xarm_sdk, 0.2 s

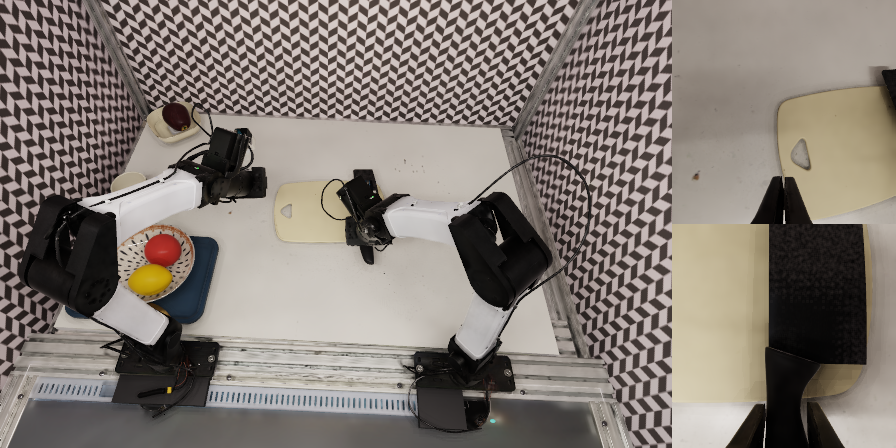R 307 -98 37, 42 5 -90, 10 -99 -1, 27. L 375 158 130, 61 -23 -76, -9 -97 22, 0. Camera -193 -28 844, 55 0 -84, 4 -100 3
right.set_servo_cartesian([307.1, -98.2, 37.3, -179.3, -25.3, 5.5])
right.set_gripper_position(258)
left.set_servo_cartesian([374.9, 157.6, 130.1, 164.1, -37.8, 4.5])
left.set_gripper_position(0)

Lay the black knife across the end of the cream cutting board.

right.set_servo_cartesian([303.2, -103.8, 23.0, -179.8, -24.2, 5.7])
right.set_gripper_position(0)
